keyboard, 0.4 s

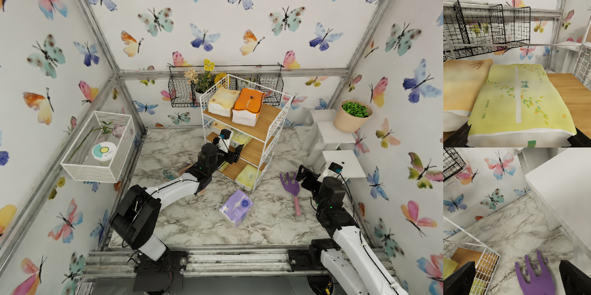R 373 682 418, 10 32 94, 88 41 -24, 89. L 49 607 527, 59 9 80, 81 0 -59, 71. Camera 878, -1 77 63, 100 1 0

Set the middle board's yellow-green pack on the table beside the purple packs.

L> a18 r11 s36 i1 x7
